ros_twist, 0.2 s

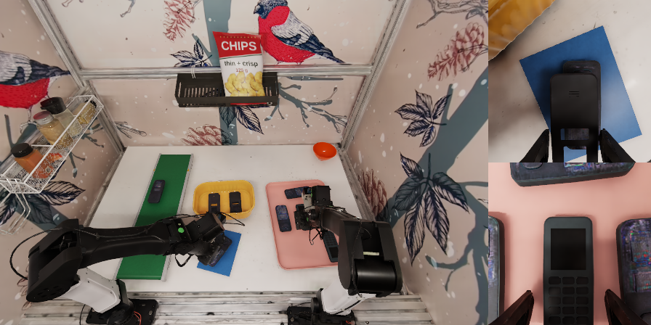R 331 -301 19, 43 5 -90, 13 -99 0, 66. L 189 53 56, 29 -18 -94, -54 -84 0, 46. Camera -131 -86 847, 68 4 -74, 4 -100 -1

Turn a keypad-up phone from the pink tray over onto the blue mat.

right_twist: {linear: {x: 0.000, y: 0.000, z: 0.000}, angular: {x: 0.00, y: 0.00, z: 0.00}}
right_gripper: {position: 0.066}
left_twist: {linear: {x: 0.005, y: -0.016, z: -0.006}, angular: {x: -0.04, y: -0.04, z: -0.01}}
left_gripper: {position: 0.035}
